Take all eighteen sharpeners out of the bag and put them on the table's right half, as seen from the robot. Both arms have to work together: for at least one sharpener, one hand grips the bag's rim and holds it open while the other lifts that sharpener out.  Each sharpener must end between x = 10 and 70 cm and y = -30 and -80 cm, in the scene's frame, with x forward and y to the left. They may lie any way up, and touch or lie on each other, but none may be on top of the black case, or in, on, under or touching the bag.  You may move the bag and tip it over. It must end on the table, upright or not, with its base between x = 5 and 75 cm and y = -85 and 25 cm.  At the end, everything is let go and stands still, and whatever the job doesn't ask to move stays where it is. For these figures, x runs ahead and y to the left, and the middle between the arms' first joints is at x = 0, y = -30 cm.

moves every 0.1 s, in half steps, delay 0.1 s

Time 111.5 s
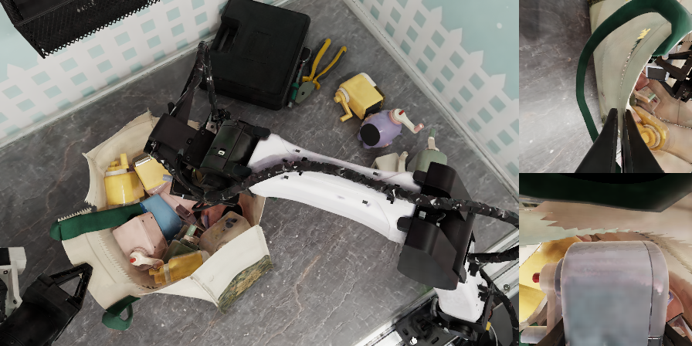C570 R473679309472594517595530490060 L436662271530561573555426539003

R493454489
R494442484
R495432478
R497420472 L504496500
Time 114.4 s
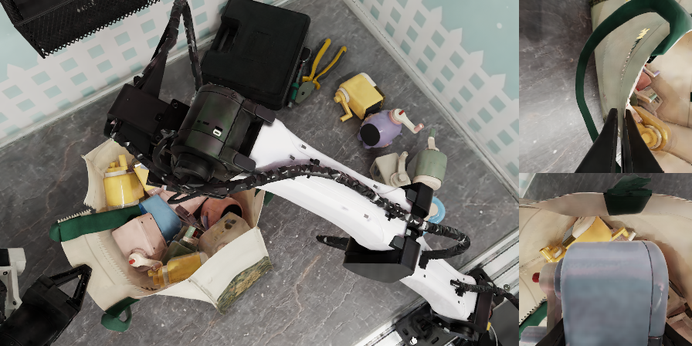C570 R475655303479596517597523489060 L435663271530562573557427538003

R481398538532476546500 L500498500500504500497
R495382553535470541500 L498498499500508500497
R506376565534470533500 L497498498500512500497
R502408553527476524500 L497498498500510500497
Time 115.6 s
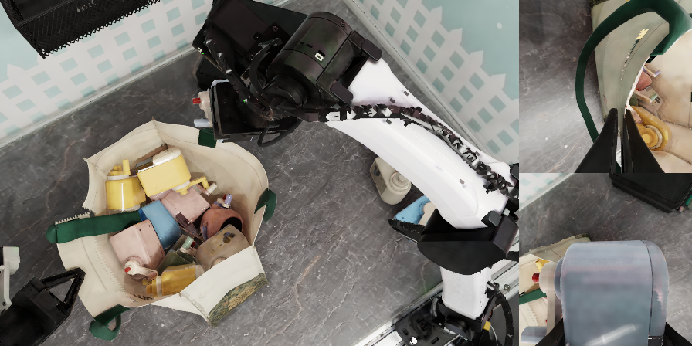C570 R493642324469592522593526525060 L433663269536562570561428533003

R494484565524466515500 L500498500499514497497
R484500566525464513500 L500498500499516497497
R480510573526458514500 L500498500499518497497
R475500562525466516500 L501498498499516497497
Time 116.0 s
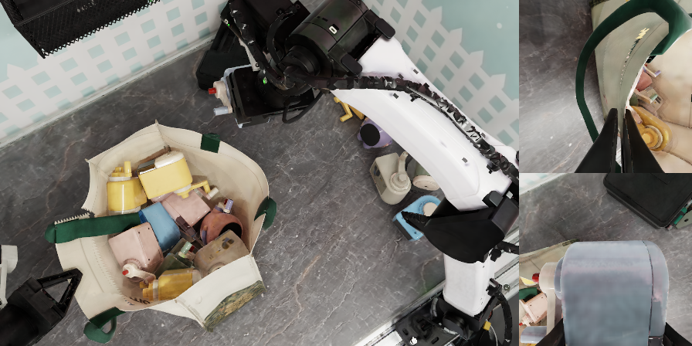C570 R497646331469593520591522536060 L432663269538562568563428530003

R469510563525468516500 L502498497499516497497
R459524561525466513500 L502500497498518496497
R455546564522462509500 L501500498499520494497
R456536558521468511500 L504500498499516494497
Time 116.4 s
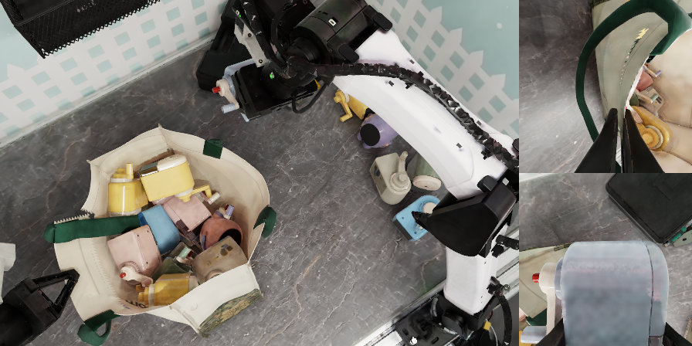C570 R498652337467592520585520549060 L431663269541563566565429528004

R458548556520470510500 L503500495499516494497
R458552552519468507500 L504500493499516494497
R455562552520464506500 L503500492499520494497
R457546546518470509500 L506500494498516492497
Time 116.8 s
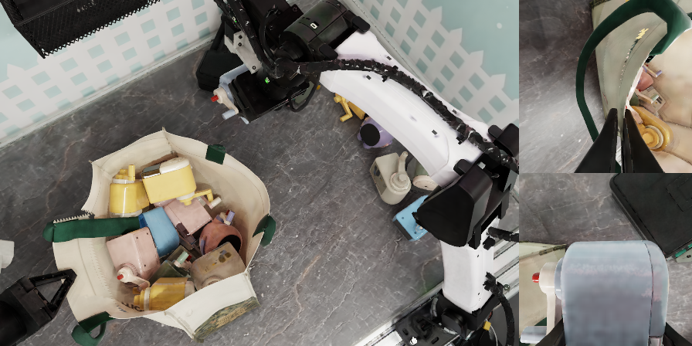C570 R496662341469593517578515560060 L430663269544563564566429524004

R462552542516470508500 L505500492498518492497
R463556540517466506500 L505500492498518492497
R463566540518464505500 L505500492498520492497
R466580535515460502500 L508500491496516491497
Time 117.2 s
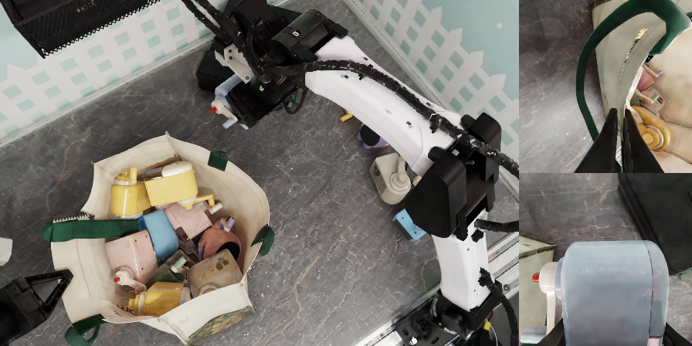C570 R494674344471595514568510572060 L429662269547563562568430520004

R468584532515460502500 L511500490496512491497
R471576531515462502500 L513500491498510489497
R469546530515470507500 L514502492498508489497
R470536528514478511500 L513502494498508489497
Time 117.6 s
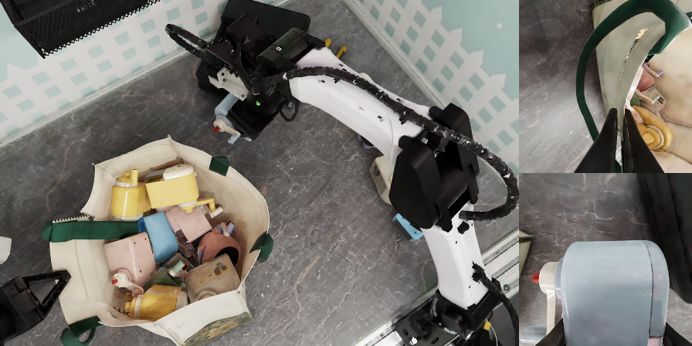C570 R494687345475596509557507582060 L428662268548564561569430519004

R473532528513482513500 L514502492498506489497
R474534526513484513500 L514500492496506491497
R475534524511486512500 L514500492495504492497
R473530523511488512500 L513500494495502492497
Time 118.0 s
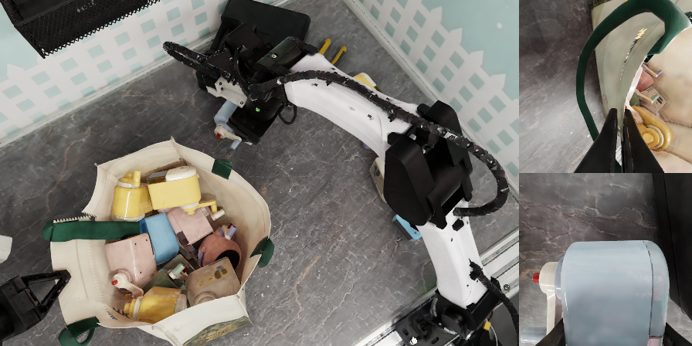C570 R494693346476597509551504586060 L428662268550563559569429516004

R474522522509492513500 L510500492495500492497
R474518522510494514500 L509500494495498492497
R477518521509494513500 L508500495495498492497
R478520519509496513500 L508500495495498492497
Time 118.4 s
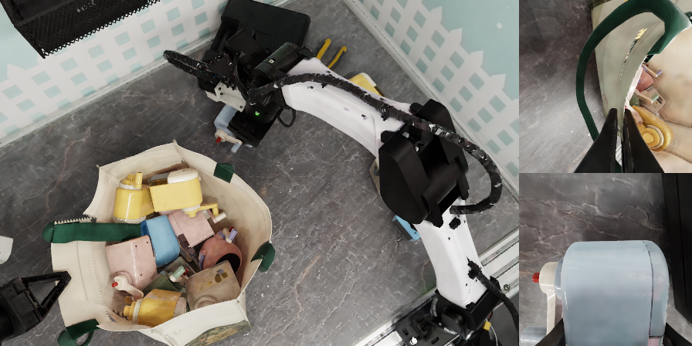C570 R493696346476597509549504587059 L428662268551563559569429515004

R478520519509496513500 L507500497495498492497
R478516519509496513500 L507500497495498492497
R478514519509496513500 L507500497495498492497
R476508520508496514518 L507500497497498493497
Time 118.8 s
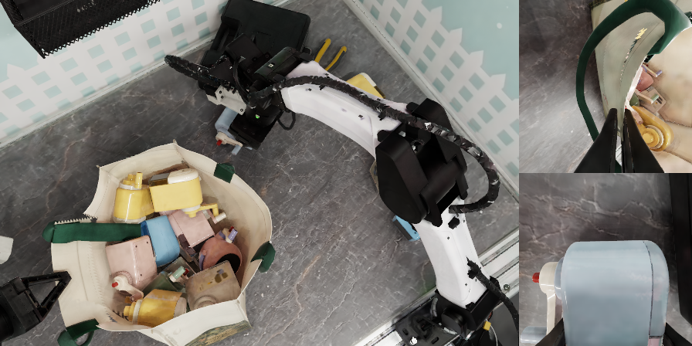C570 R493699346476597509549504587059 L428663268551563559569429515004

R478506519508496514518 L507500497497498493497
R479506518509496513512 L507500497497498493497
R481506514507496511500 L507500497497498493497
R484508514505496510500 L507500497497498493497
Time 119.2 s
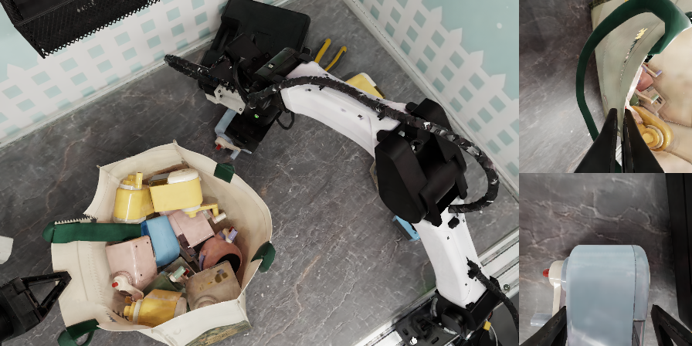C570 R493699347475596510548503588076 L428662268551563559569429516004

R485504512505498510500 L507500497496498495497
R487500513506498509500 L507500497496498495497
R489500510504500505500 L505502496
R491494506 L505502496
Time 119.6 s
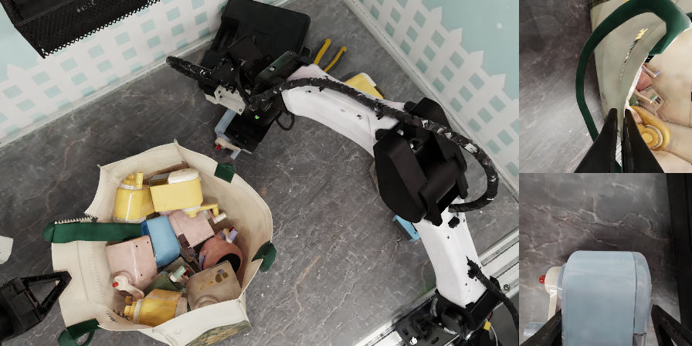C570 R491700348472595511547504588076 L429662268551562559568428516004

R495494504 L504502498
R496496502 L504502498
R496496502 L504502498
R497496501 L504502498
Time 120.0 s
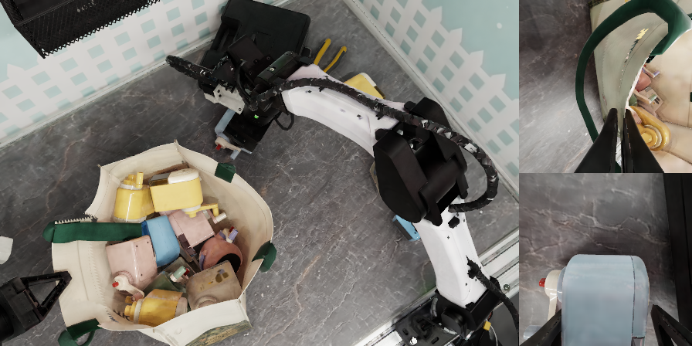C570 R491700348471595512547503588076 L429662268552562559567428517004

R497496501
R497496501
hold
hold
hold
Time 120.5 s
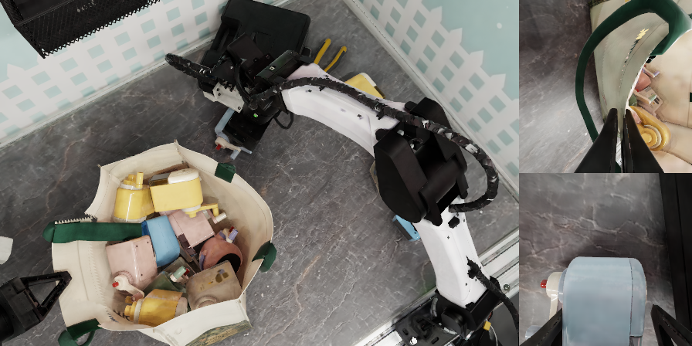C570 R490699349470595513547503588076 L429662268552562559567428517004

R503502499
R503502499
R510458495497502501500
R517414492
R521372482487514506500
